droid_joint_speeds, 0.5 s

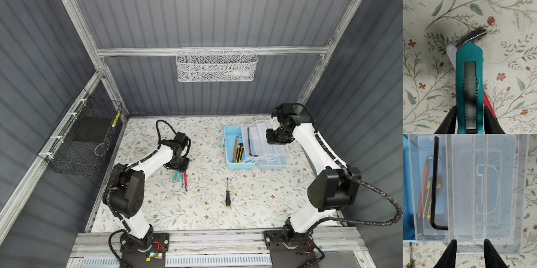R joints 3 97 92 -63 2 5, 390 -288 190, 36 0 -93, -3 -100 -1, 29. L joints -24 98 69 -50 -1 -7, 318 167 70, 17 -6 -98, -30 -95 1, 29. Camera -122 54 884, 63 0 -77, -2 -100 -2

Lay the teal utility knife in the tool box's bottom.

[0.00, 0.00, 0.00, 0.00, 0.00, 0.00, 0.67, -0.34, 0.12, 0.14, -0.04, -0.10, -0.50, 1.00]
